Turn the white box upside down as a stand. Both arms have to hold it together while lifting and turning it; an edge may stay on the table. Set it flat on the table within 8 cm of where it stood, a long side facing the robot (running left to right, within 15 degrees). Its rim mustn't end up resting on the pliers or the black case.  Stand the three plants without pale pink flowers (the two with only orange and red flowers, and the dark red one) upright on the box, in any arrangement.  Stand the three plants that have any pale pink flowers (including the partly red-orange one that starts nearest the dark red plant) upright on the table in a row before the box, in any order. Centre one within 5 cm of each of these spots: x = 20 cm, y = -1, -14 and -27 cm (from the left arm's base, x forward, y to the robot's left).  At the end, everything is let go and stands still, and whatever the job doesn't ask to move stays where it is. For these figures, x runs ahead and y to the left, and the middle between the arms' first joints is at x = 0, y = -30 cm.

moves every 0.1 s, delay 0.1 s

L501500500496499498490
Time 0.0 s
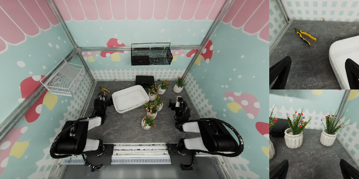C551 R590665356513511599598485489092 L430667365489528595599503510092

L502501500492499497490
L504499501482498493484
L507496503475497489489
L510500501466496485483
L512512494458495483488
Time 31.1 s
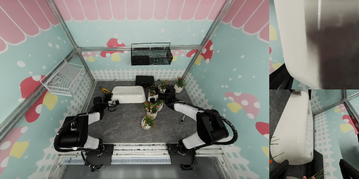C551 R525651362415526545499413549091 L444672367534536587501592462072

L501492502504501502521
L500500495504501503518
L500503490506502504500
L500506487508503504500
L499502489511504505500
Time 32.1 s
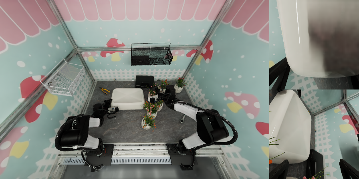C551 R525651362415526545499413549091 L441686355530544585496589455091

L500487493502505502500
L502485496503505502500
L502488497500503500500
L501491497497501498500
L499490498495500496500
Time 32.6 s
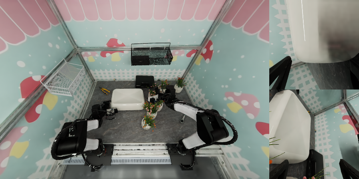C551 R525651362415526545499413549091 L439686351529549582495587450091

L500488502498500497500
L498491503494498495500
L498494502491496493500
L496492503490494493500
L497492504493496495500
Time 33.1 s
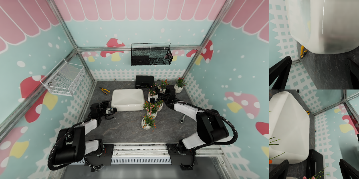C551 R525651362415526545499413549091 L437683350527555579503582442091

L499495503496498497500
L501496502
L501494504
L501491507503501499500
L501489508504501499500
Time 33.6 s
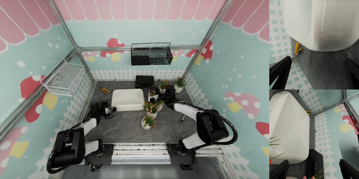C551 R525651362415526545499413549091 L437685349526560576506577437091

L501489508504501500500
L502492506504502500500
L502495504503502500500
L502497502
L502498502
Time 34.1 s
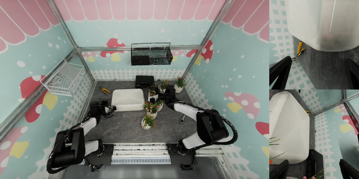C551 R525651362415526545499413549091 L437682351526558577506579439091

L501499501
hold
hold
hold
hold
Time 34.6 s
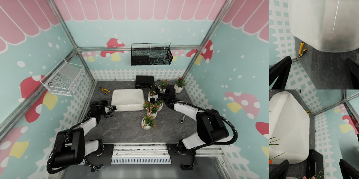C551 R525651362415526545499413549091 L437682351527556578506580440091

hold
hold
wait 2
R501499501497504500500 L492494502492487492500
R502498502494508500500 L484487505485474485500
R506496506486517501486 L476474510480460478500
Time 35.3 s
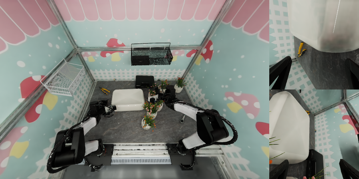C551 R525652363416527546500414550091 L436680353525558577514577438091

R510494508480525502486 L471468510477451474500
R515491512475533503479 L486478501478461480492
R520491517473538503486 L503492490479475486492
R525492522471542503478 L531506479477487491479
R529495523469543503485 L549507475476493494483
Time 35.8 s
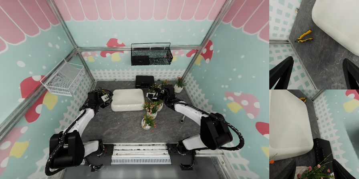C551 R528651366434541562522431569058 L434666359511568573552559438076

R531498521468544504482 L566505473477496496474
R532501519467544503489 L571507471478496497483
R530511516465544503494 L571512467478494498480
R530517512464543502500 L569512466478493499489
R530520508464543502500 L566510463480493500494
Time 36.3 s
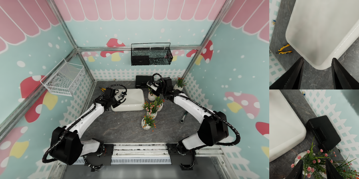C551 R536648376464563569560458569040 L468665351520581554550539423041

R529520505465543501500 L564508461482493500500
R529520502465543501500 L561508454483493501500
R528520499465542501500 L559508450484493501500
R530527498469537500500 L557508448485493501500
R531533496472532499500 L556507448485493502500
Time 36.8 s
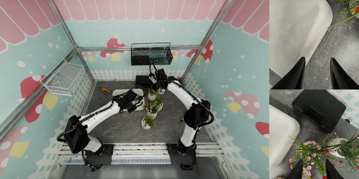C551 R541652384489585552588485545040 L500665334526589536549521415041

R534543495478525498500 L549508452487493502500
R531546499484518498500 L543509456489494503500
R523537499490511498500 L525511466492494504500
R516529502494507498500 L514509475495494504500
R509517503497504498500 L502507486497494504500
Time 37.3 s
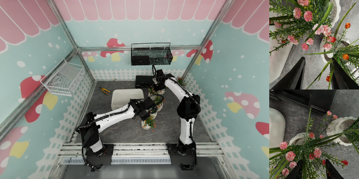C551 R552667385499594534596491527040 L520667319527593525550509414041

R504509503499503499500 L496504493499495504500
R503505502 L494503496500497504500
R503503501 L494503497500498504500
R503504501 L494503497501499504500
R504504501 L494503497501499504500
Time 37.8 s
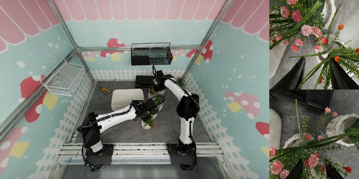C551 R552668385499594534596492525040 L520668318526593525553508415041

R503504500 L494503497501499504500
R503503500 L495503498501499504500
R503503500 L496502499
R502501500 L498501500
hold
